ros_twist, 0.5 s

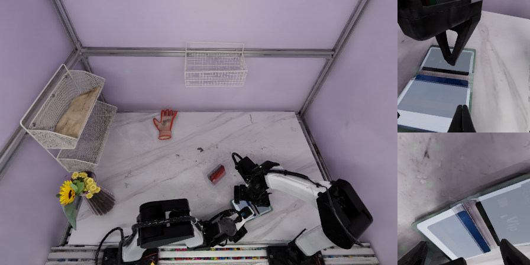R 193 -152 36, -6 6 -100, -11 -99 -6, 83. L 131 -135 24, 44 -79 -43, -87 -49 0, 0. Camera -114 67 889, 63 -2 -78, -1 -100 1

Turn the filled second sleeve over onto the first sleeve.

right_twist: {linear: {x: 0.001, y: 0.007, z: -0.009}, angular: {x: 0.02, y: -0.04, z: 0.63}}
right_gripper: {position: 0.075}
left_twist: {linear: {x: 0.000, y: 0.001, z: 0.000}, angular: {x: 0.00, y: 0.00, z: 0.00}}
left_gripper: {position: 0.000}
